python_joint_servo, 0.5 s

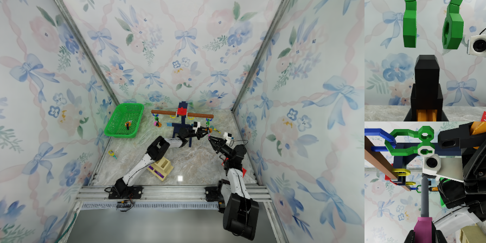R joints -18 50 14 39 -63 92, 270 -235 237, 71 71 1, 1 0 -100, 19. L joints -46 162 117 72 42 -20, 383 -249 162, -2 -94 34, -100 3 4, 21. Camera -121 -56 898, 63 0 -78, 0 -100 0
right.servo_j([-0.321, 0.874, 0.243, 0.674, -1.106, 1.600])
right.gripper.move(0.019)
left.servo_j([-0.799, 2.828, 2.037, 1.258, 0.735, -0.350])
left.gripper.move(0.021)

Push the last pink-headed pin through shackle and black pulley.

right.servo_j([-0.274, 1.063, 0.298, 0.820, -1.048, 1.597])
right.gripper.move(0.007)
left.servo_j([-0.801, 2.813, 2.037, 1.257, 0.739, -0.351])
left.gripper.move(0.011)
